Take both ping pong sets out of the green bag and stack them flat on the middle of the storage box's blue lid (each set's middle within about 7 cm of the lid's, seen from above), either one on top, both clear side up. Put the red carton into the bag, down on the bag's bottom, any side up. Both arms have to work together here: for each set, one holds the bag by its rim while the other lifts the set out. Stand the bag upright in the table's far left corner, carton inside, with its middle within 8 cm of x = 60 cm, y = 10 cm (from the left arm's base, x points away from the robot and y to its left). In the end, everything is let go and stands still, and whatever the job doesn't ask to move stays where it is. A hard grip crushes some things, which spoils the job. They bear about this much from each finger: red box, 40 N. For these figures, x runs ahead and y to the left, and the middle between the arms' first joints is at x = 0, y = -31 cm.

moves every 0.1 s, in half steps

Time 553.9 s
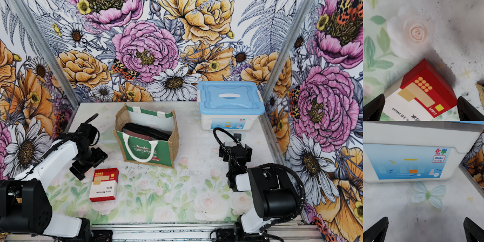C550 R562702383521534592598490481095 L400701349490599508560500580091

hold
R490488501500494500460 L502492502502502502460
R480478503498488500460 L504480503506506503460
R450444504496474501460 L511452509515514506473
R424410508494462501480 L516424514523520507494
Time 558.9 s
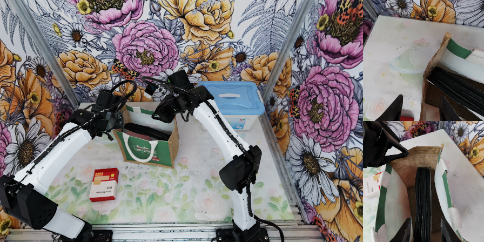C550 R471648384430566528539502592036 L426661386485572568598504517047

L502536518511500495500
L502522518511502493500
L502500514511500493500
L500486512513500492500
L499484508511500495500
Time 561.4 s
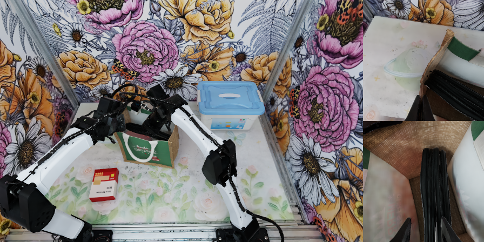C550 R459673382445581517540508591036 L426665388487569571599501517005

R507532495495508491500
R506510499498506496500
R506504501500506498500
R508506499
R508506499
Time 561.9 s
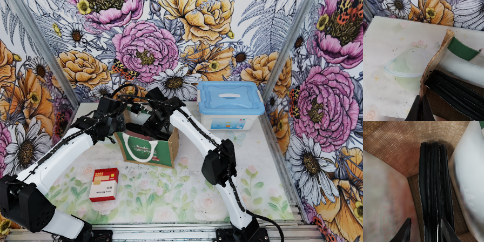C550 R459676382446583518542508590036 L426665388487569571599501517005

R510504497
R509498495
R507498495
R507492495
R504484498
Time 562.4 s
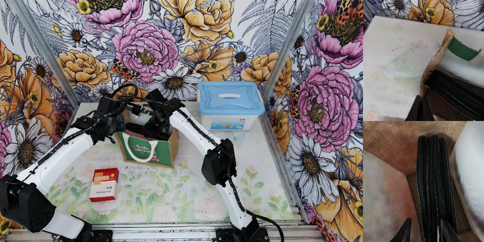C550 R459678382448584517544508590036 L426665388487569571599500517005

R504484498
R504486498
R502490498
R502496498
hold
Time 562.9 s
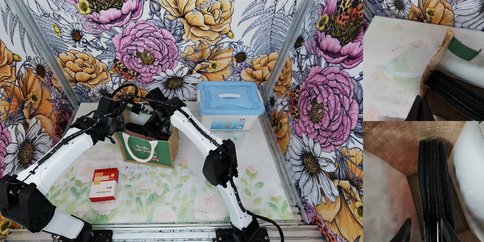C550 R460675382447583519544508590036 L426665388487569571599500517005

R502504500
R500504500
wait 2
R498506500
R494510503
R489520505
R485530508
R483546510498500498500
R481562510
R481570510
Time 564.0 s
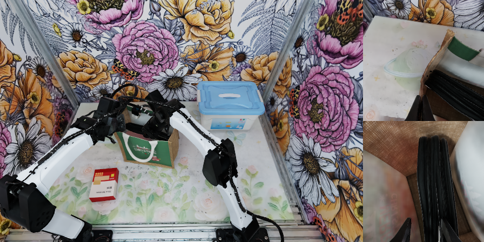C550 R459679382448583518544508590036 L426665388487569571599500517005

R479576513498500496500
R480562515
R482554514
R485550512
R489548509
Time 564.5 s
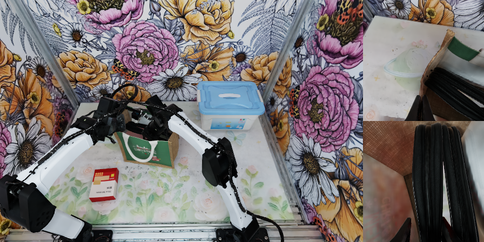C550 R457685382448583518544508590036 L426665388487569571599500517005

R489536509
R489534507
R491536507
R491536507
R493534505
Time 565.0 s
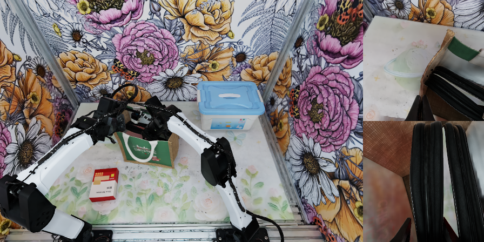C550 R457688383448584518544508590036 L426665388487569571599500517005

R496524502
R498508502
R502502504
hold
hold
hold
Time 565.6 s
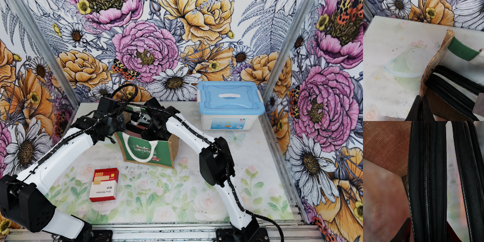C550 R456690383449584517543508590036 L426665388487569571599500517005

R500502500500500498464
R502500502502500498464
R502498500502500498481
R506496499504500498485 L502500500
R512478500508500499486 L510490499501500504495
